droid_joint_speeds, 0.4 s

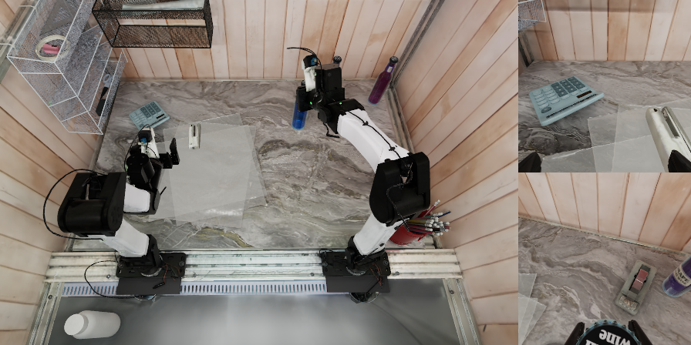R joints 18 97 78 -14 0 -1, 486 -158 226, 80 25 -55, 29 -96 0, 30. L joints 0 91 14 65 0 0, 375 311 108, 98 2 -20, 2 -100 0, 95. Camera -165 -12 924, 46 -1 -89, -1 -100 0

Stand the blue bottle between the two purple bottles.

[-0.13, -0.07, -0.08, 0.00, -0.05, -0.03, 1.00, 0.00, 0.00, 0.00, 0.00, 0.00, 0.00, 0.00]
